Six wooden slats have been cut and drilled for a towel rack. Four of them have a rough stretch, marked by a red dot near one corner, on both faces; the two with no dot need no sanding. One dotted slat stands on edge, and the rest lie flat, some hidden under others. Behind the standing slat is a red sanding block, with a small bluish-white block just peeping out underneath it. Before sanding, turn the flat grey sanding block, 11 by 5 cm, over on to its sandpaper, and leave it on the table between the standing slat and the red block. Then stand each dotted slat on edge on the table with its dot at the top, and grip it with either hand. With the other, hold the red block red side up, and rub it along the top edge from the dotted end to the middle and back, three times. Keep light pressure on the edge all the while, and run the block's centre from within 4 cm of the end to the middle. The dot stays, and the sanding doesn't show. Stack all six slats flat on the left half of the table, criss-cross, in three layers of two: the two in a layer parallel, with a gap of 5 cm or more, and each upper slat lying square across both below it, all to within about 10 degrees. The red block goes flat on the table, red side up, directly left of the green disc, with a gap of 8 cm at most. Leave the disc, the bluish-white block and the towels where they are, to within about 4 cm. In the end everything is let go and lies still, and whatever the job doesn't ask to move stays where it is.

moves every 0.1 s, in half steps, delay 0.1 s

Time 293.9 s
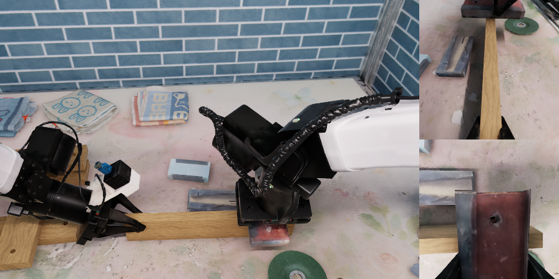C542 R529620340503592538600495504062 L478628341587549506507501400018

R564508505496494497490
R562508505496494497490
R526508500496494512490
R484508496494494525490
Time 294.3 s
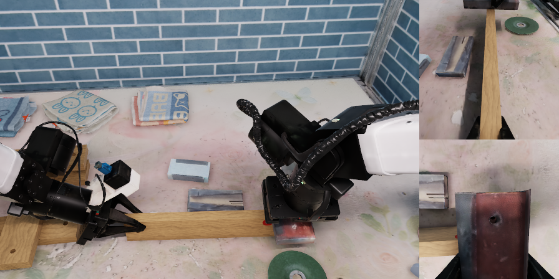C542 R540620341504592538600495503062 L478628341587549506507501400018

R436506493495492523490
R414506494495492520490
R398504496496496514490
R389504499496500512490
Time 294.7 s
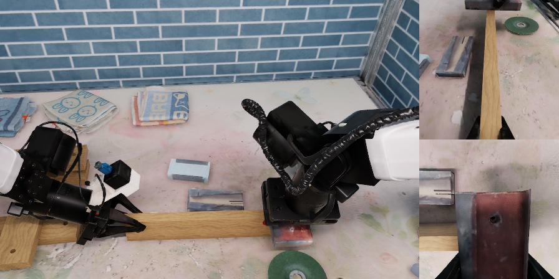C542 R535621340497593538600500506062 L478628341587549506507501400018

R387504498496502512490
R391504497497504510490
R423506499495506509490
R427506500495506507490
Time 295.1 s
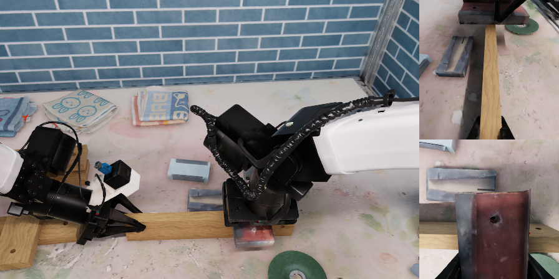C542 R520621339494592538600503509062 L478628341587549506507501400018

R424506497495506505490
R406506495495504505490
R402508494495502505490
R416508496495504503490
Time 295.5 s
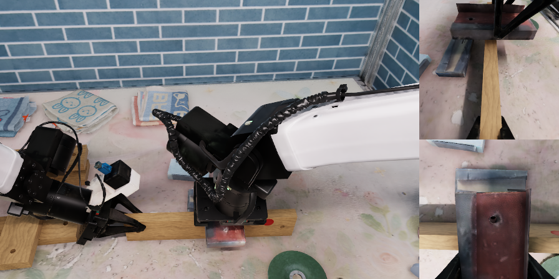C542 R508620339493593537600504508062 L478628341587549506507501400018

R424508497495504503490
R476510499498504488490
R526510502498504473490
R570510504498504473490
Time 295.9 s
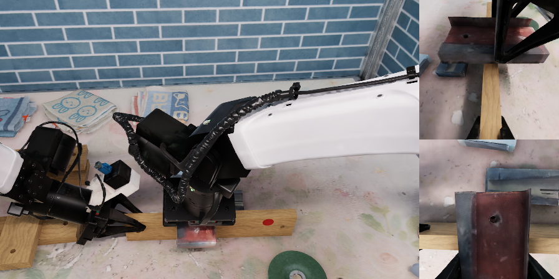C542 R499621338493593537600504508062 L478628341587549506507501400018

R592510509499504478490
R576508509502502486490
R587508510500502488490
R591508511499500490490
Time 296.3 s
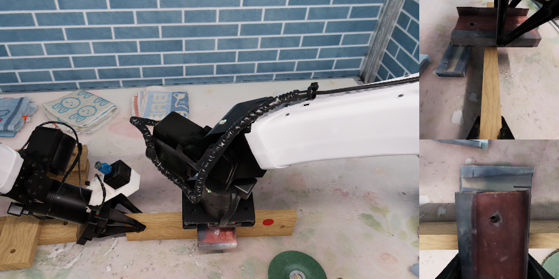C542 R508621338500593537600498506062 L478628341587549506507501400018

R581508509499500492490
R586508508499498492490
R586510506497496492490
R574510504497496494490
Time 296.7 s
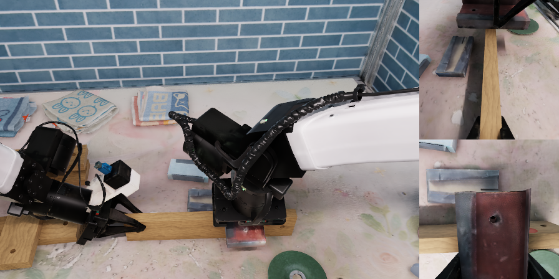C542 R520621339501593538600497505062 L478628341587549506507501400018

R580510503497496494490
R580510503497494494490
R566510501495494493490
R566510501495494493490
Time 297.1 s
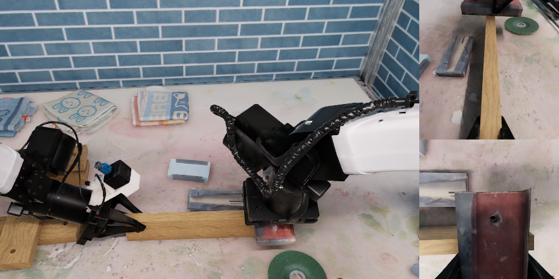C542 R532621340503592539600496504062 L478628341587549506507501400018

R566510501495494495490
R533510497495494509490
R489510492493494523490
R441510492493492523490
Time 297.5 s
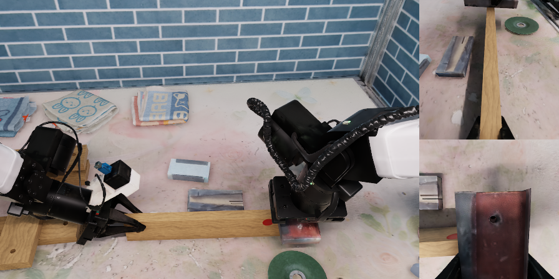C542 R541621341502592539600497503062 L478628341587549506507501400018

R414508494494492517490
R398508494494494513490
R388506494494498511490
R390508495494502511490
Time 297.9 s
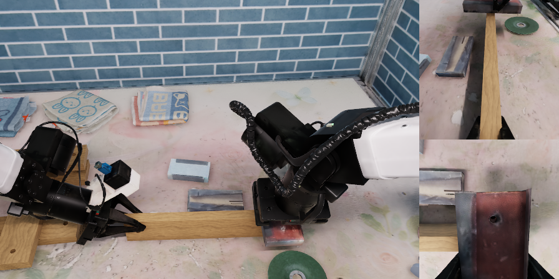C542 R531621340497592538600500507062 L478628341587549506507501400018

R392508495494504511490
R424508497495506509490
R426508496495506507490
R420508495493506507490
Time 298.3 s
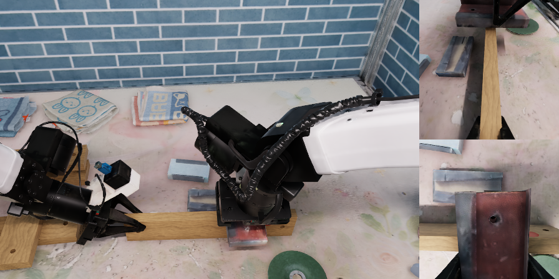C542 R518621339495592539600503508062 L478628341587549506507501400018

R404508493493502507490
R402508492495502505490
R412510494495504505490
R420510495495504503490
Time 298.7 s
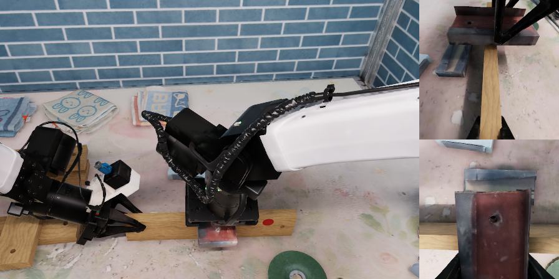C542 R505621338493592538600505508062 L478628341587549506507501400018

R474510498496506487490
R524512501498506473490
R570512504498504473490
R594512507499504480490
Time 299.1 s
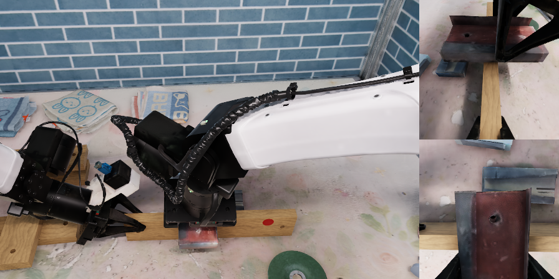C542 R500621338496593537600501507062 L478628341587549506507501400018

R598510508500502486490
R610508509498502488490
R606508511497500490490
R604510508497496490490
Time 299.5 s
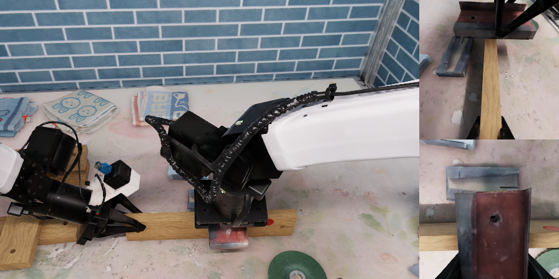C542 R515621338501593538600497504062 L478628341587549506507501400018

R578510507497496492490
R574510504497494494490
R576512505497494494490
R588512504497496494490
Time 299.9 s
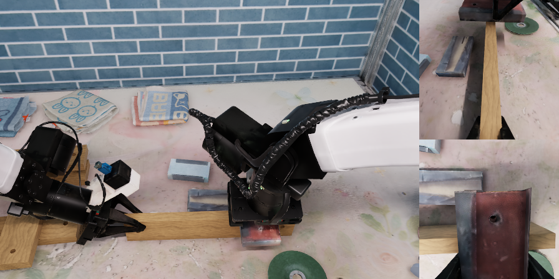C542 R526621340502592538600496504062 L478628341587549506507501400018

R589512502495496493490
R577512501495494495490
R557512498495492495490
R546482502494492501490
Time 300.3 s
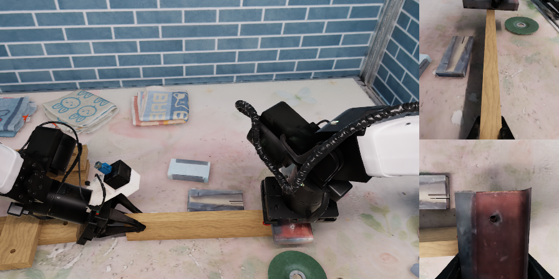C542 R539621341503592539600495503062 L478628341587549506507501400018

R540450506493492509490
R525454506495494509490
R505462505497492510490
R490482503497490506490
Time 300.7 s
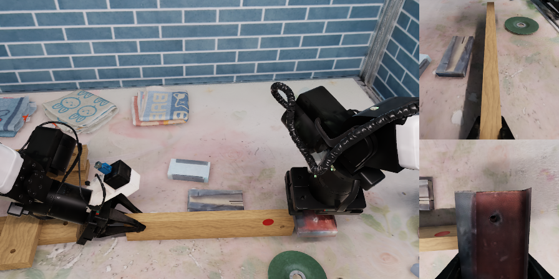C542 R547616342502593538600497502062 L478628341587549506507501400018

R490494501495492503490
R489492505497494504490
R489492507499496504490
R489492509
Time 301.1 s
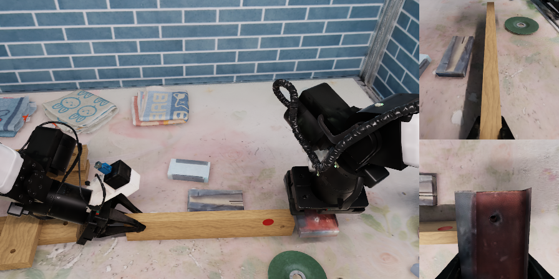C542 R546615341500593536600498505062 L478628341587549506507501400018

R493496507
R497500504
hold
hold
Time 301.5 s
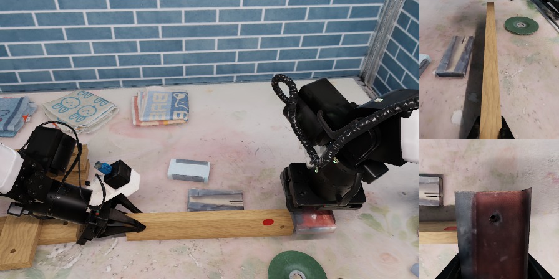C542 R545614341498593536600499507062 L478628341587549506507501400018

hold
R489500492
R476500483
R456500466500500502490
R442500452500498500490
R441498447
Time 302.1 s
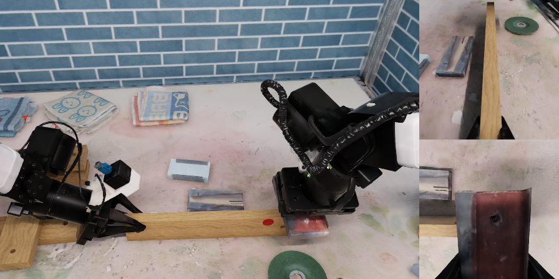C542 R540615338496593535599501510062 L478628341587549506507501400018

R443498448502506498490 L500500500500500500527
R445500448503508496490 L500500500500500500526
R447500448503510496490 L500498500500500500522
R465500463505510497490 L504492501
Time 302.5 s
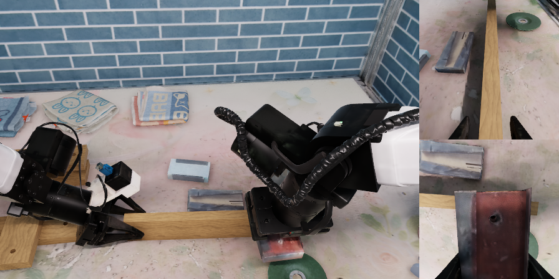C542 R528615328493594534599501516062 L477630341586551507508500400043

R467502465505512497490 L506490501501502494500
R463504462507510495490 L506490501503502494500
R450506453507506495490 L506490501503502494500
R459532460507506495490 L502478502503502492500
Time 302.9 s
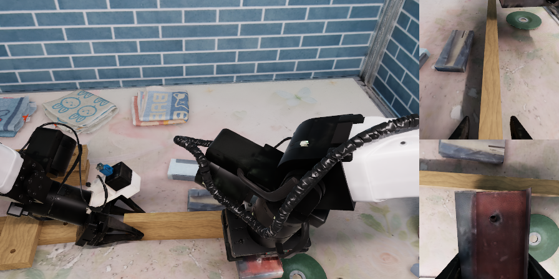C542 R517616320494594533598501517062 L477630341585551507508500400043

R476556470507510495490 L499466504505502493500
R490562486506510497490 L497464506505502495500
R501574494506510497490 L487448504505502495500
R506578501508508499490 L477436505505502495500
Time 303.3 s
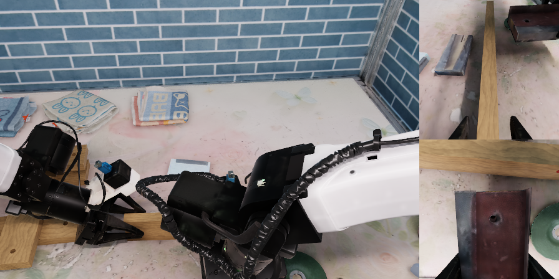C542 R513623315496594533599499516062 L477627341586550506507500400043

R505566505508506499490 L466434497502502498540
R505552505508504501490 L465436489500502500540
R501532506510504503490 L470446482501502504532
R503526506510504501490 L476454481505502509511
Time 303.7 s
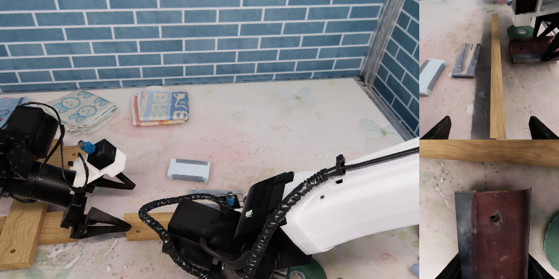C542 R514633315497594533599498515062 L472618343587549509508503400085

R507522505508504499490 L484464484510500512506
R512520504506502497490 L487472492516498516500
R516514502507502495490 L488478498519496521500
R516512500507502495490 L490482501521494523500
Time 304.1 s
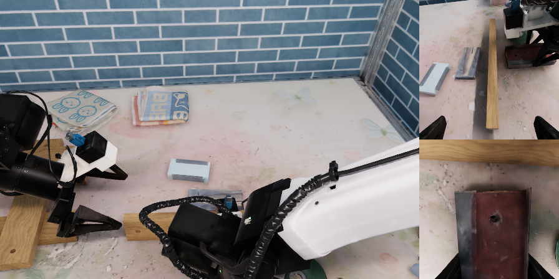C542 R512635315494594534599501514062 L470612341585552512508509401093

R518512501507502493519 L490486501521492525500
R518512501505502493519 L490488501521492525500
R520512501505502493517 L488492500519490525500
R518510499505502495500 L486496500517488525500
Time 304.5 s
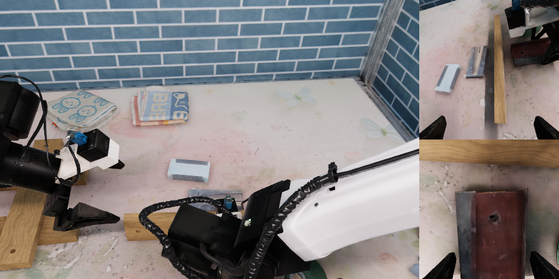C542 R512635315494594535599501514080 L470607341579557520508523403093

R510482501 L486496500517488525500
R497454504502502502500 L484494502517488525500
R495424507501498504500 L484494502517488525500
R495398509501496506500 L484494502517488523500
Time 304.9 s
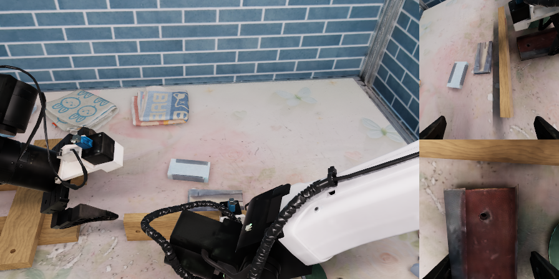C542 R514634315497593536599498514080 L469605341573562529508534406093

R499404508501494504500 L486496502513490520500
R510420512502482502473 L485496504513488520500
R522436517500470498473 L483496504515488520500
R527446526502458500486 L483490504519488523500
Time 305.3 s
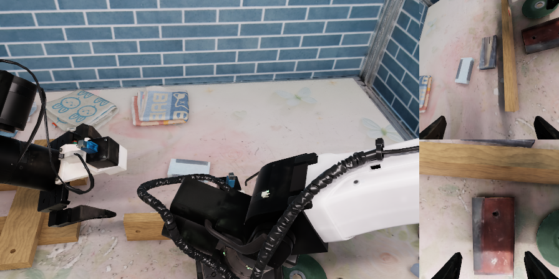C542 R513621317491592538598501519053 L469603341566566537507543410093

R520452527504448503500 L483486506521486523500
R515464522503440505500 L483488506521486523500
R511476520503436505500 L481486509521486523500
R505480521503434508500 L478484511523484523500
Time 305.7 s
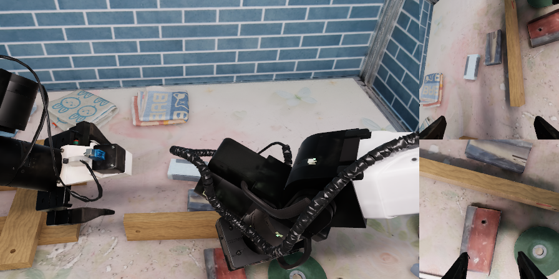C542 R519615323484591538592500539053 L468600341559567545504553416093

R497480522504432513500 L478484511523484523500
R493478523506430515500 L480480511525484524500
R489476523506428515500 L480478513525484522500
R489476523508428517500 L478476513525484522500
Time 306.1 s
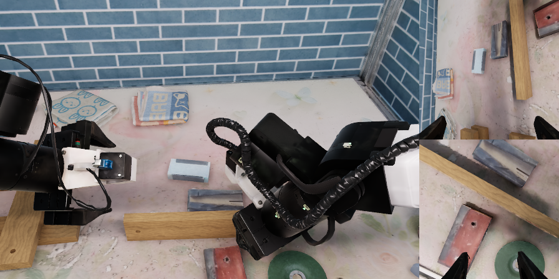C542 R522615328473590533579501561053 L468597341551567554500562422093

R487474520508426517500 L478474515527484522500
R489474519509426519500 L478472515527484522500
R487472518509426519500 L478470515529484522500
R487470518509426521500 L477468517529484522500
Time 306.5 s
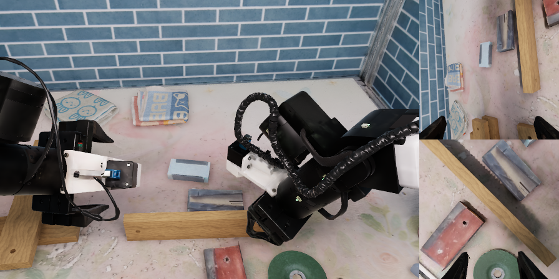C542 R525614333464589527562501578053 L467596341544566561497569427093

R485468520509424521500 L477466517531484523500
R483466522511424522500 L477464517531486523500
R483462520511424522500 L477462517531486523500
R488464514509426523500 L477460517533484523500
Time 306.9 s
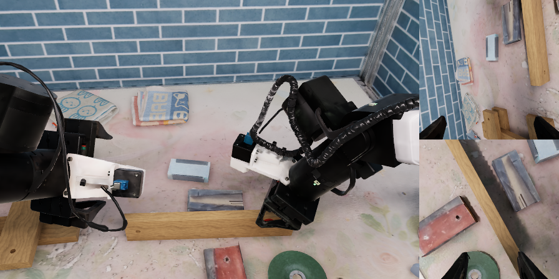C542 R528614339454587516534500594053 L466593341535563569491576436093

R490466513507428523500 L477458517533484521500
R491480507505438521500 L477458517532484519500
R488490498503448521500 L477458519528484514500
R487496492503458519500 L479462519527486512500
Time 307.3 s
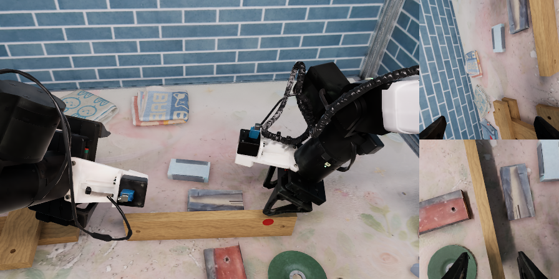C542 R529614343449586506511499599053 L465591341528559576484580443093

R487492494501470518500 L483464518523488507500
R484488498501478518500 L488466516520490505500
R484488498499486518500 L490468515518492502500
R484492498499490518500 L492470513516492500500
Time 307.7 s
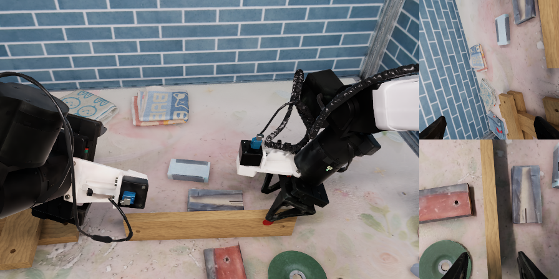C542 R529617343448585500497499600053 L463589341522556579481583447093

R484494500500492516500 L492470513516492500500
R484496498498494516500 L494470511516492498500
R487496494496494516500 L494470511514494498500
R487492494496494516500 L495476509512494498500
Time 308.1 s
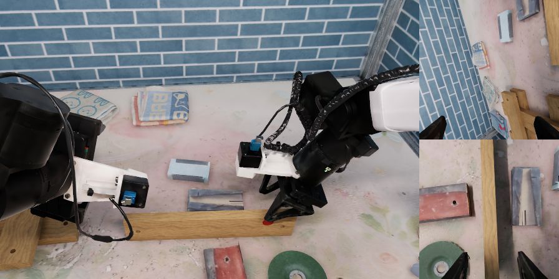C542 R529618343447585500496498600053 L463588342521554581481584449093

R487488494498494516500 L497484508508496499500
R487488494498496516500 L497492504
R489486492496496516500
R489486492496496516500
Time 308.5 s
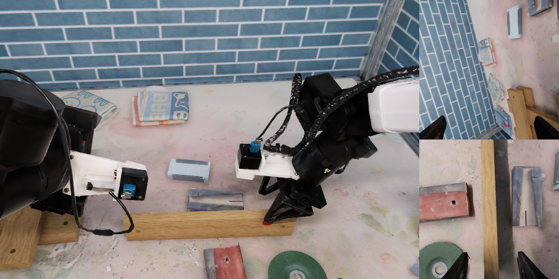C542 R529618343447585500496497600053 L462585343519550584482586453093

R489486494496496514500
R489488494497496510500
R491490495497498508500
R494494497
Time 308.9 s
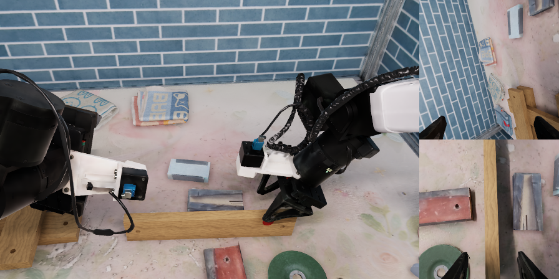C542 R528617343443582498494498600053 L462585343519550585482587453093

R498496498
hold
hold
hold
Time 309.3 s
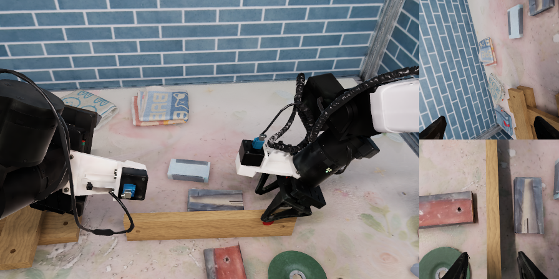C542 R527617342441581497494499600053 L462585343519550585482587453093

R502514502
R502528502
R501556504
R501580504
R499578506
R496562512
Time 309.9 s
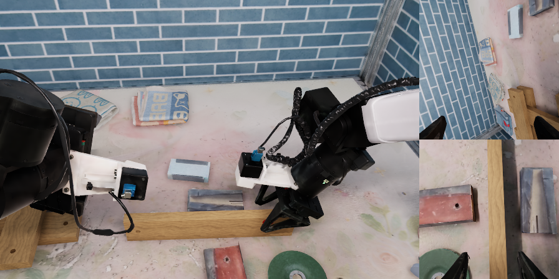C542 R528625341442581495494502600053 L462585343519550585482587453093

R496536518510500501500
R496524516510500501500
R498516512508500501500
R499514506
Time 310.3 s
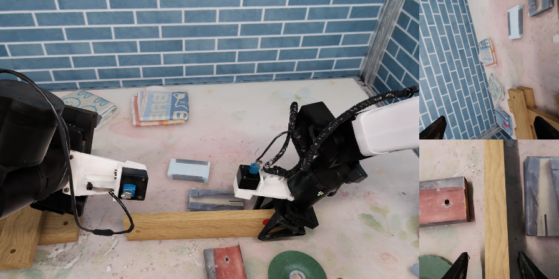C542 R527630342441581497494500600053 L463585343520550584482587453093

R501512504
R502512502
R502512500500500498460
R502512500500500498460
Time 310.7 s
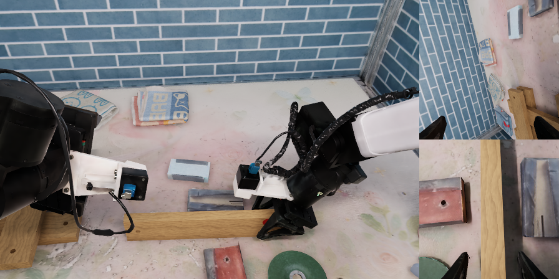C542 R527630343441581498494498600034 L463585343520550584482586453093

R502510498500500498465
R502508498500500498482
R502508498500500498482
R502508498500500498482
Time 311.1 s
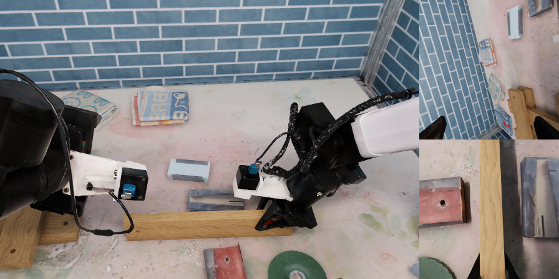C542 R527631343441581498494499600018 L462585343520550584482586453093

R502508498
R502508498
R499484504 L512504502
R499458508504500501490 L522508503
R495440509494502501490 L548518505
R488422512483504504490 L565524511
R486426514485504506490 L555514514503494494500
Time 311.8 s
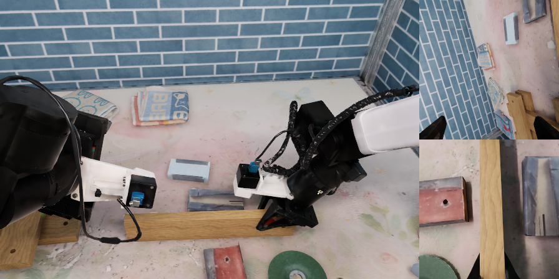C542 R528628343443582495495503600018 L469589342522553582477585452093

R475428517478506513490 L556506518505490491500
R470436514467508518490 L562494519510488487500
R466442509465508519490 L560492520510488487500
R458428512462510525490 L570494522510490487500
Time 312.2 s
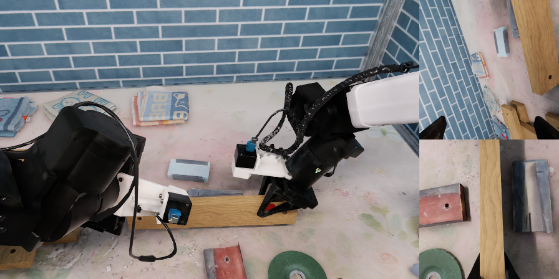C542 R527624346445583489498511599018 L477596342520555581475583450093

R452418509462510529490 L565486527510490483500
R452416509463510531490 L565484527510490483500
R453418507465510531490 L554488532510492485500
R457422502466508530490 L541488536510492487500
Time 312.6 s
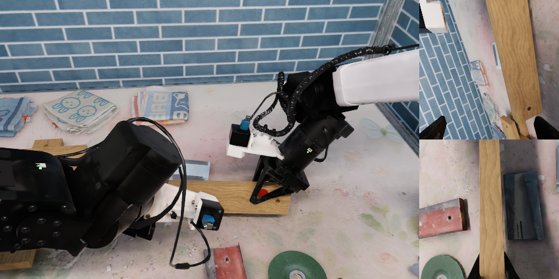C542 R524620350441578481502525597018 L486599343520555581476583450093

R460426498468508528490 L533488539510492487500
R464428499472506526490 L529488536508492489500
R466430497476506525490 L523484536508492489500
R468434498480506526490 L518482531507494491500
